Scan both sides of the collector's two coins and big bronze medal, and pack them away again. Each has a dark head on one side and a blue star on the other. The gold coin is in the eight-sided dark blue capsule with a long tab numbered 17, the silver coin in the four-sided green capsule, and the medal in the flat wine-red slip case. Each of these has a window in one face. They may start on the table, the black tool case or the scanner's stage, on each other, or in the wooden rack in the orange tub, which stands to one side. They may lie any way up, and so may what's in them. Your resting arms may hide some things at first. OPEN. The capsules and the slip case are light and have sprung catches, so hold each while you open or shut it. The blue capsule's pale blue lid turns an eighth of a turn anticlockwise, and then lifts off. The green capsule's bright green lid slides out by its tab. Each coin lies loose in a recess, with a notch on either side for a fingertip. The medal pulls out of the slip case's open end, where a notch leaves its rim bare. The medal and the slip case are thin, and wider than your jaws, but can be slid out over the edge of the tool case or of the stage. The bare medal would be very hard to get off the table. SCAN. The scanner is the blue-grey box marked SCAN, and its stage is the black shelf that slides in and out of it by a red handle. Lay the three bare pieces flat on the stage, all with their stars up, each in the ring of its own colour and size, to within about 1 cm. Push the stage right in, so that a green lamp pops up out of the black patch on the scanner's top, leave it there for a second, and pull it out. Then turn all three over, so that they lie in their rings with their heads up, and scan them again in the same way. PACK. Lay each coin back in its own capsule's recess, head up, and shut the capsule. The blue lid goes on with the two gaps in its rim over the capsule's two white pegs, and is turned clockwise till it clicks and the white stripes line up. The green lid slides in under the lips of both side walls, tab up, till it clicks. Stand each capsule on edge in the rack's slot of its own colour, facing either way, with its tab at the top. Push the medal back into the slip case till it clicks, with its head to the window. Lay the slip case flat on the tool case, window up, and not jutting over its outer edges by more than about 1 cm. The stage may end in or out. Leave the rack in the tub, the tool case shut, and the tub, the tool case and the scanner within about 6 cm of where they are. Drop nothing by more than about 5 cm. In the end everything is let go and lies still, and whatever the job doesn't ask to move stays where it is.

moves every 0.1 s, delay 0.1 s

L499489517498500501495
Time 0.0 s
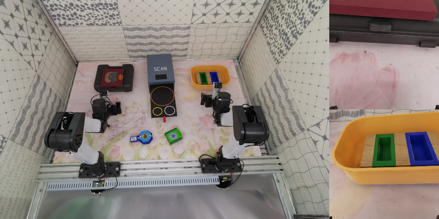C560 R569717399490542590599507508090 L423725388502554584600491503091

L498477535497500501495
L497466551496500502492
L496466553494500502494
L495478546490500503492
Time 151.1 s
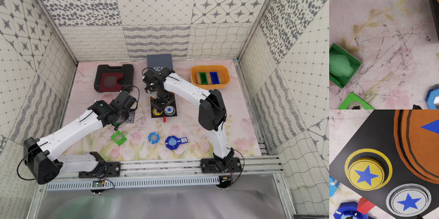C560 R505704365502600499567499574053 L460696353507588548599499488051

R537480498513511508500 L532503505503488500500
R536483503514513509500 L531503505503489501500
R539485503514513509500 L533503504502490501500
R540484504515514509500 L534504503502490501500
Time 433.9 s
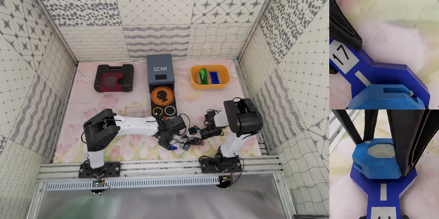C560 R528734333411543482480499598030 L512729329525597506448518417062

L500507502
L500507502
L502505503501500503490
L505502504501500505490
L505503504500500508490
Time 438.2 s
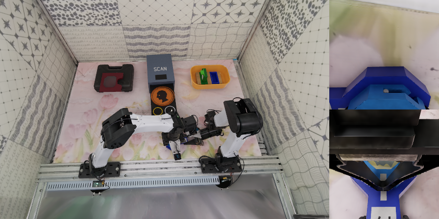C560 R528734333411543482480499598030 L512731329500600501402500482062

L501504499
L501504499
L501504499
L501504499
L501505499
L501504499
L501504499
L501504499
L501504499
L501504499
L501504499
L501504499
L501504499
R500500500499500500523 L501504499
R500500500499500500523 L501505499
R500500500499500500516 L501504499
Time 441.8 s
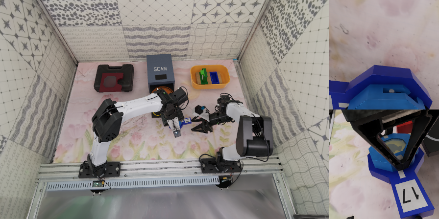C560 R538712348417555498511519598052 L516715352528596501407528475062

R496485503492508499500 L532431529509500471490
R496486503495506499500 L533431526510501472490
R497492500497503501500 L532434524512501474490
R497496498497501501500 L531436521512501476490
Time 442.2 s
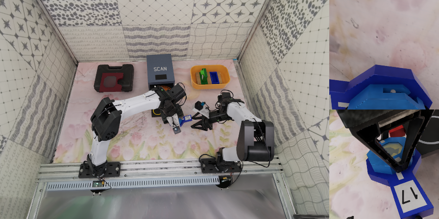C560 R538710349418557501518524595052 L516714353532595499409531473062

R497496497 L531436521512501476490
R497496497 L530436521512501476490
R496496497 L530438520512501477490
R496485505497506499500 L530432532513500470490
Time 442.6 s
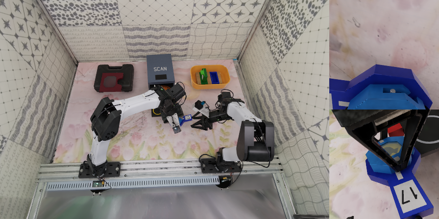C560 R538709350418557502519524595052 L516713354533594499409532474062

R496486504496506499500 L531434532513499470490
R496490502496505499500 L531438529513500471490
R497488505493509498500 L531439537514499468490
R497494499490507498500 L531446531512500471490
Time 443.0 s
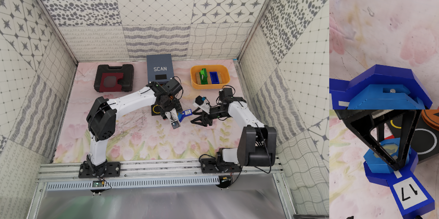C560 R537703354419557509526522594052 L516707360541591503413540473062

R496484505488512497500 L530445535512499465490
R495477509486516497500 L527444538512499461490
R495481506488513498500 L525449529510500465490
R501473518492518496500 L508465525506500473490
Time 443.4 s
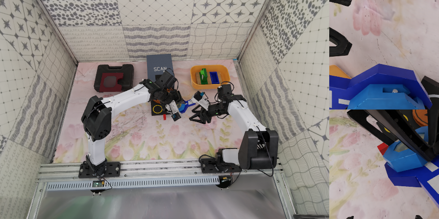C560 R535698355421561510536532588052 L522695371567573514430568478062

R504470524493521494500 L497483524502499477490
R503475521495517495500 L493495516499499484490
R504471524496519494500 L490492521499498483490
R505470524494521494500 L492484524501499479490
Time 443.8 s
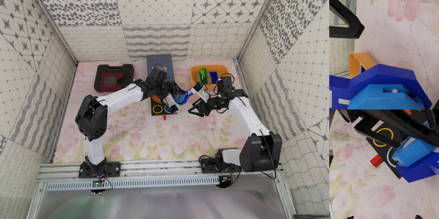C560 R535690361426565517550536579052 L520693379578560517444580478062

R504475521496518495500 L494485517501500482490
R504472525495520495500 L492487520501499481490
R505475526493522494500 L491486524501499479490
R505478523495518494500 L494490517500499483490
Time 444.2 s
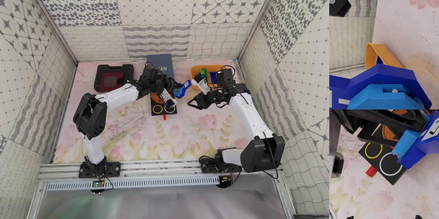C560 R534681366432570524563538568052 L518689386588542520461590481062

R506474526496520494500 L496495510499499490490
R507473526494522494500 L500503502498500495490
R506478523495518495500 L501510497496501499490
R506475525495520494500 L500514496495500501490
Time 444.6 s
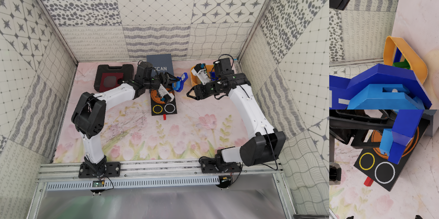C560 R533672372440574530574538555052 L517684391592532522471595485062

R508475524494521493500 L499516497494500502490
R506478522496518494500 L499516497495499502490
R508479521497518495500 L499513498496499502490
R509483517496518495500 L499509499
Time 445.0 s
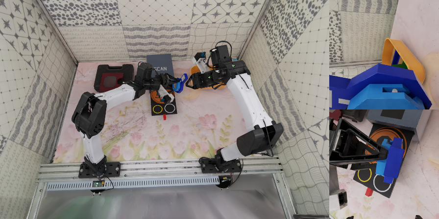C560 R533665377448578534583538540052 L516687390592533521470594481062

R507481519497516495500 L500503501
R506482518498515495500 L500500501
R507489513499511496500
R506497512500509496500
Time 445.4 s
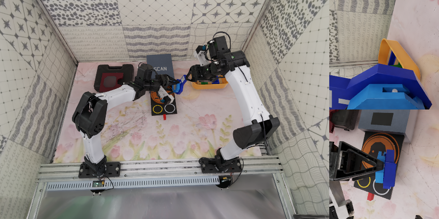C560 R533659381455582536589536529052 L516688390592534521470593480062

R504501512500508497500
R501502515502507497500
R500500518503506497500
R500498518504506498500
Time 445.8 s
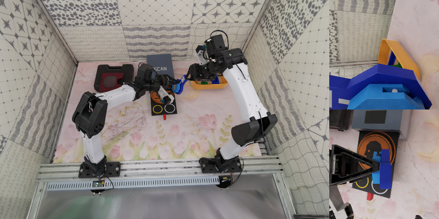C560 R532661382459584534591535523052 L516688390592534521470593480062

R500497520505506498500
R501496517505505498500
R501495516506504498500
R502493515506503499500
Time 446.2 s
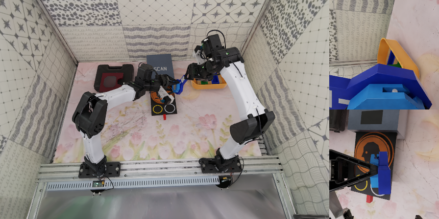C560 R532662383460585534592535520052 L516688390591535521470593480062

R502493513506503499500 L501498500
R503493513506503499500 L501498500
R503493512506503499500 L501498500
R502494512506502499500
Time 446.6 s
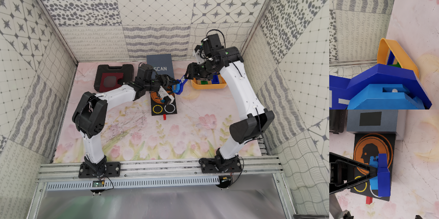C560 R532662384461585535592534519052 L517688390591535521470593480062

R501495510505501500500 L500498501
R500497507503501500500 L500498501
R500498503 L500498501
L500498501
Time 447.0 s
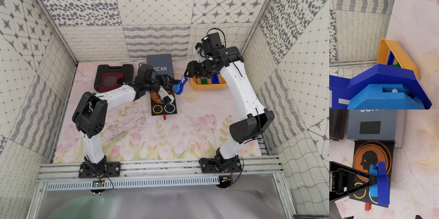C560 R532661387462584539592533520052 L517688390591535521470593480062

hold
hold
hold
hold
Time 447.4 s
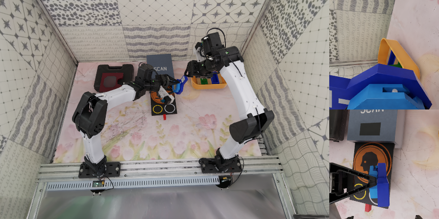C560 R532661387462583540592533520052 L517688390591534521470593480062

hold
R494513504498499502500
R489524508497499504500
R489528509497499505500
R486529510497499505500
R485523512499498505500
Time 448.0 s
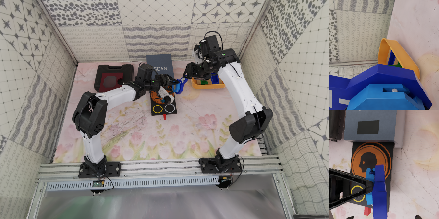C560 R530667389461584537592535518052 L517688390591534521470593480062

R486518511500498504500
R487518509500499503500
R489517507
R491516506
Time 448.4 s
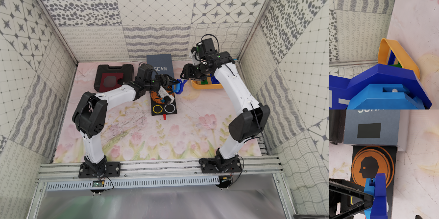C560 R528672392459583538591537519052 L517688390591534521470593480062

R493515505499499500500
R494514504
R495512501
R497510500
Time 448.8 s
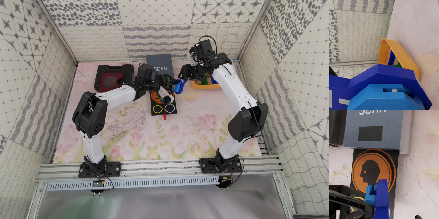C560 R526673394458582539591537519052 L517688390591534521470593480062

R498505500499500500500
R497501501500500500500
R497501501
R497501501
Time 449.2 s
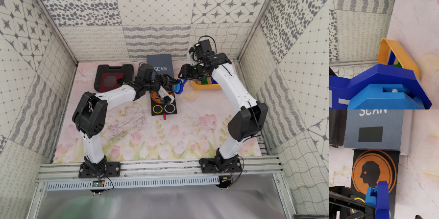C560 R526673394458582539591538519052 L517688390591534521470593480062

R498501501
R498501501
R498501501
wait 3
R500499500501500500460
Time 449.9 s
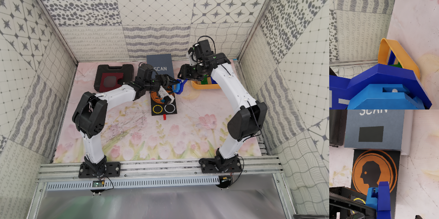C560 R525674394458582539591538519052 L517688390591534521470593480062

R500499500501500500460
R500500499500500500474
R500500499500500500493
R500500499500500500493
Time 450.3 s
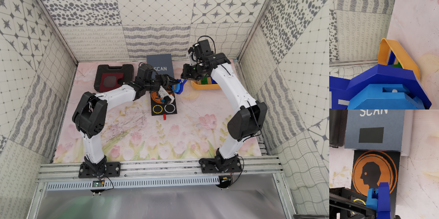C560 R525674394458582539591537519015 L517688390591534521470593480062

R500500499500500500493
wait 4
L500500500500500500516
L500500500500501500516
L500501499500501500512
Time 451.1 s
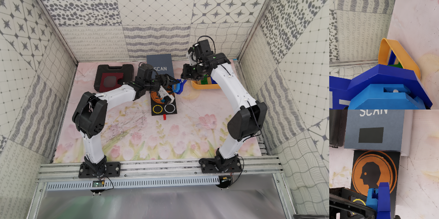C560 R525674394458582539591537519015 L517687390592533522471594481076

L499505498
L500506497
L499506498
L489502496
L478499494
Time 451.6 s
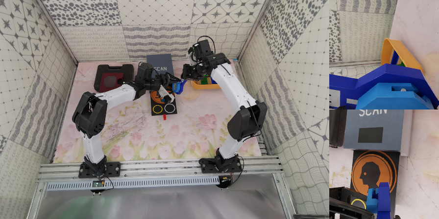C560 R525674394459582539591537519015 L517687390592533521470594482076

R512501508501501499490 L473496492
R525501517502502496490 L470491492
R534502524503503494490 L472487492
R540504529504503492490 L477494493495498503500
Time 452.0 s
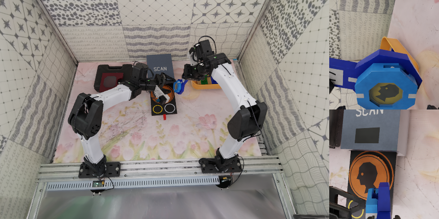C560 R530675397461583540592535517015 L510685389592533521471594482076

R540504531504502491490 L480504496488496506500
R537503529505501491490 L483510498485494507500
R537501530505502491490 L483510500482493508500
R538501530505502490490 L483507503482492508500
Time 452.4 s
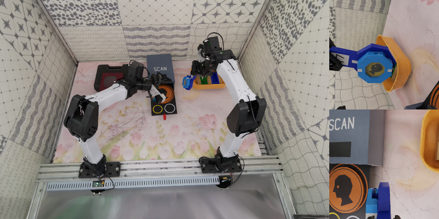C560 R541678405469584543595528514015 L505686388590539519467590472076

R537500530505502491490 L483506505482491508500
R539501530505502490490 L482510506481490509500
R541502530505502490490 L481516505479490510500
R540502530505502490490 L481519505479490511500
